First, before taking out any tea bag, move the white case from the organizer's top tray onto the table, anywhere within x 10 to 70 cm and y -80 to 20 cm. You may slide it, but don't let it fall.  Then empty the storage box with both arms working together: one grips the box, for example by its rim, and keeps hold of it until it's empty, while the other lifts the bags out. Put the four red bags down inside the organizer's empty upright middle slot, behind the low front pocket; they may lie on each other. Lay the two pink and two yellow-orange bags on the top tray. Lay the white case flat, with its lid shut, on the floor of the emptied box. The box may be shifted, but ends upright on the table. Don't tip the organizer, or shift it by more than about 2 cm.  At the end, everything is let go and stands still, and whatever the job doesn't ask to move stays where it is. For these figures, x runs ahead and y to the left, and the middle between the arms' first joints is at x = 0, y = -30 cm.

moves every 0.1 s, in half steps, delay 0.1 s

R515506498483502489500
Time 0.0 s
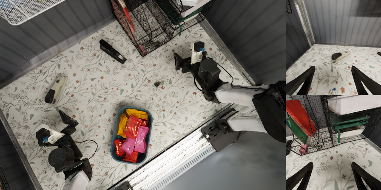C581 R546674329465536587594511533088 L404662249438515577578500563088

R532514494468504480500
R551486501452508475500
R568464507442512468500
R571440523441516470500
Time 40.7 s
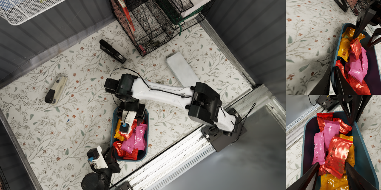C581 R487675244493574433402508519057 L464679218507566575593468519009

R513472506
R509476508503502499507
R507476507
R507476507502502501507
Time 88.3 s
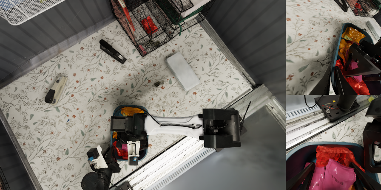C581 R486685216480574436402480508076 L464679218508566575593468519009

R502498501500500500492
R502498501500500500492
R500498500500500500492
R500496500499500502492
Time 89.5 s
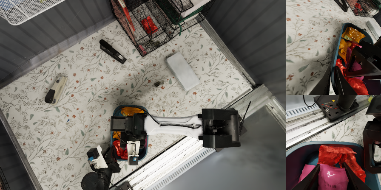C581 R485686216478574436403478508043 L464679218508566575593468519009

R504498500499500497492
R506498499499500497492
R506498499499500497495
R506498499499500497495
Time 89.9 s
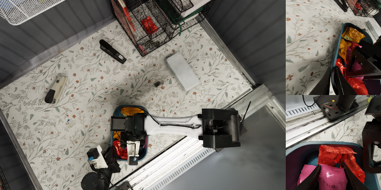C581 R485686216478573436403478508041 L464679218508566575593468519009

R506498499499500497506
R506498499
R506498499
R503498499
hold
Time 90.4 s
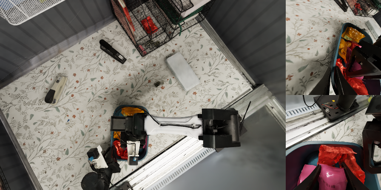C581 R485686216479574436403478508041 L465679218508566575593467518009

hold
R507476500499500497500
R510456499499500494500
R514434500500500493500
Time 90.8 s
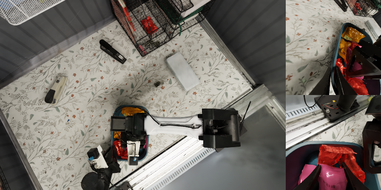C581 R486684216480574436402480508041 L465679218509566575593467518009

R517418499500500493500
R506410499
R496406500
R484410499501500510500
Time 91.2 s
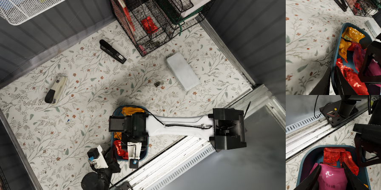C581 R489673216485575435401487507041 L465679218508566575593467519009

R472412499500500519500
R468432499501502522500
R471452498500502519500
R472468499500500519500
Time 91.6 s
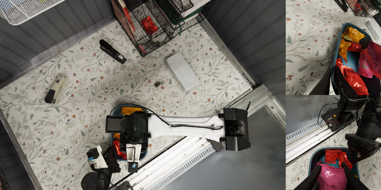C581 R489665216485575435401487508041 L464679218508566575593467519009

R471474498500500519500
R468474499500500519500
R466474498501500522500
R468476499500500519500
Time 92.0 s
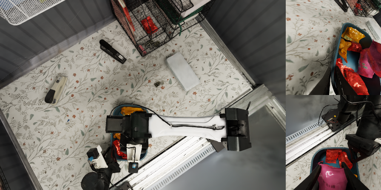C581 R489664216485575435401486508041 L464679218508566575593467519009

R475482499499500516500
R482488498500500512500
R489492498500500507500
R497496498
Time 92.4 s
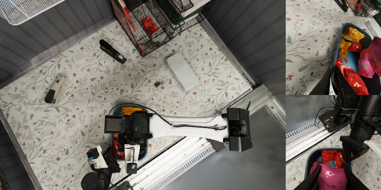C581 R486662216480574436402480508041 L464679218508566575593467519009

hold
hold
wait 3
R511488524501512498500
R521476546501524498500
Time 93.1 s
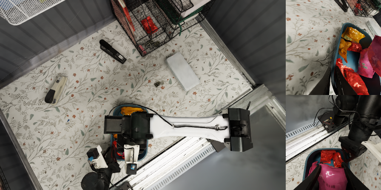C581 R485662216479573436403479508041 L464679218508566575593467519009

R546458588503544499500
R563450622503558499500
R579446649503570499500
R585446655502574501500
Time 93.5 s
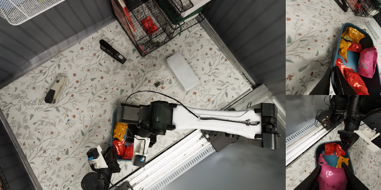C581 R496651230462573443408477532041 L464679218508566575593467519009

R589452652501574498500
R590458651498574496500
R591464649495574492500
R596470648491574487500
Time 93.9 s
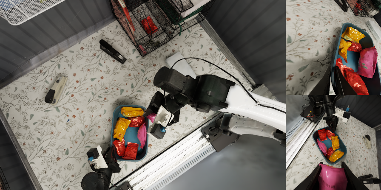C581 R509638255438570464430471565041 L464679218508566575593467519009

R594472648488576485500
R593468650485576486500
R588454657486576492500
R590444662488578497500
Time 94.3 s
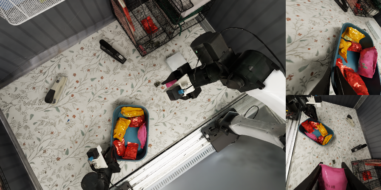C581 R523630280429570490463475589041 L464679218508566575593467519009

R593446664489580503500
R596452666490582505500
R600456669493582512500
R601450674498582515500
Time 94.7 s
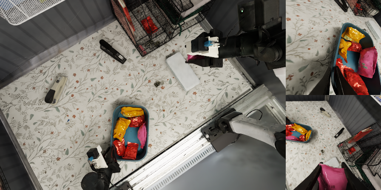C581 R539618306428566521506475597041 L464679218508566575593467519009

R598450679502580520500
R594448686507578523500
R589458702509578527500
R587464715510578530500
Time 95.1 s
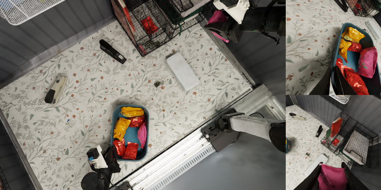C581 R553609331435558550546477586041 L464679218508566575593467519009

R567472717512578534500
R554474711517580537500
R529486691517578541500
R517490680517578544500
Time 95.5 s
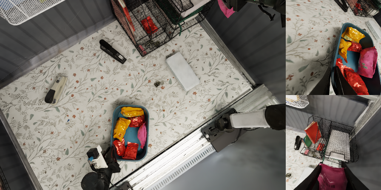C581 R560609359450549572577486563041 L464679218508566575593468519009

R490512666510564537500
R479532659504554531500
R475524654506540520500
R473512648508530514500
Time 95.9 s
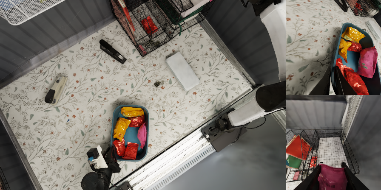C581 R554614381462543582590499543041 L464679218508566575593468519009

R475508638512522507500
R475518623511514505500
R478538599508510503500
R479550586507508500500
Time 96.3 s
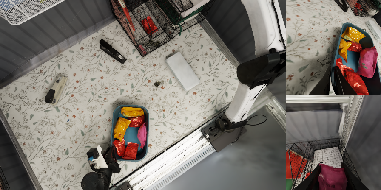C581 R547611400464534587592500538041 L464679218508566575593468519009

R488566561499508497500
R495570542495508497500
R502558527495508497500
R507542523498508496500
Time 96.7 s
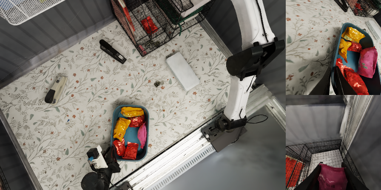C581 R544617405464535587592501538041 L464679218508566575593468519009

R510540522499506497500
R510540522499506497500
R508538521499506497514
R510526522501506498514
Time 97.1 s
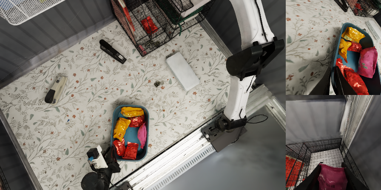C581 R544619405465537586593501538045 L464679218508566575593468519009

R508522521503506499509
R506522518
R505516510
R504508505
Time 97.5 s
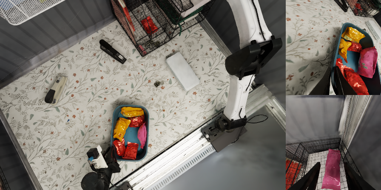C581 R545621408467535587593500536054 L464679218508566575593468519009

R508464495506500501500
R511422486512498503500
R525422452508498503500
R539436418500498500500
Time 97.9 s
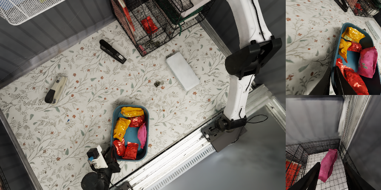C581 R545618407467533588594499535054 L464679218508566575593468519009

R557434378
R566390357509496501500
R558396329511484493500
R545430307507472485500
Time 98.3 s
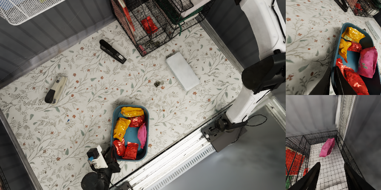C581 R555615387468541586594500534054 L464679218508566575593468519009

R518490282491452469500
R497536271476436455500
R467536288476426445500
R449524306476420440500
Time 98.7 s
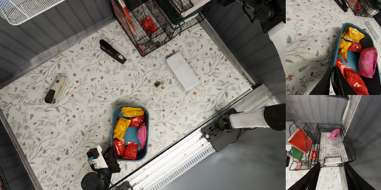C581 R559614356458551575583487554054 L464679218508566575593468519009

R429522312482416442500
R408524303486412444500
R401534296490406449500
R404538299494404454500
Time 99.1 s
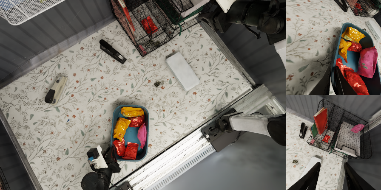C581 R545618331448568552548473583054 L464679218508566575593468519009

R410556309494400456500
R413576316492398457500
R450560369491428469500
R486534420493458481500
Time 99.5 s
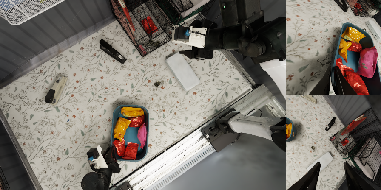C581 R529626306443579524496468595054 L464679218508566575593468519009

R512516462493482489500
R515510472493490493500
R514510474492494495500
R513506475490496496500
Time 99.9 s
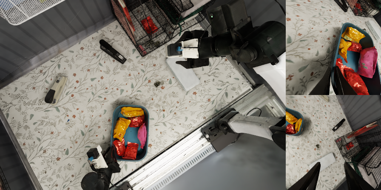C581 R529627304444580521490468594054 L464679218508566575593468519009

R512504477492496497500
R509502482494496499500
R504498486
R501496491
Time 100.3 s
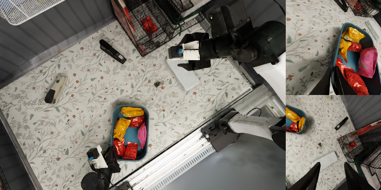C581 R530629301446582518488472595054 L464679218508566575593468519009

R500494496
R499494497
R500494500
hold
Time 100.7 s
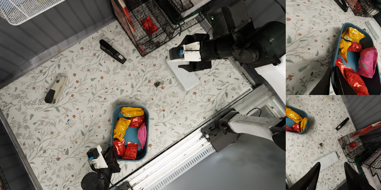C581 R531628301445582517487472595054 L464679218508566575593468519009

hold
hold
R464528456499468490500
R431558410497434482500
R406590371494406472500
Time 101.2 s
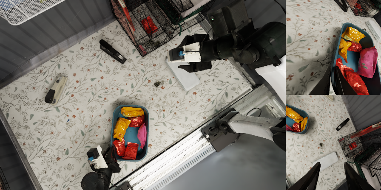C581 R527629296445583512476471593054 L464679218508566575593468519009

R403612357490394463500
R418618356489390460500
R428610356489388460500
R431594358491388466500
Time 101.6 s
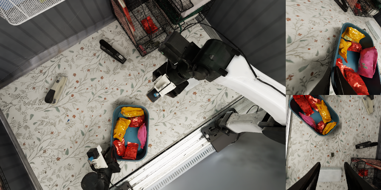C581 R512647273466592479425487565054 L464679218508566575593468519009

R431586358489388469500
R438588358489396472500
R448590357489404472500
R468576381492426476500
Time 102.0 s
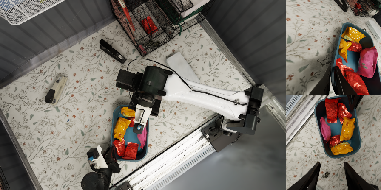C581 R498661251494593464401499515054 L464679218508566575593468519009

R480558407493444481500
R500532451495468485500
R511514479496484488500
R516506493497494489500
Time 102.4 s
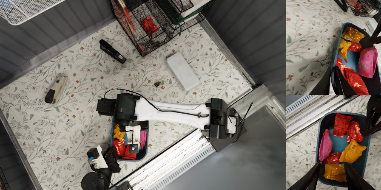C581 R493668240506592462400503492054 L464679218508566575593468519009

R516506493497496489500
R513508494497498489500
R513508494497498489500
R512508496498498492500
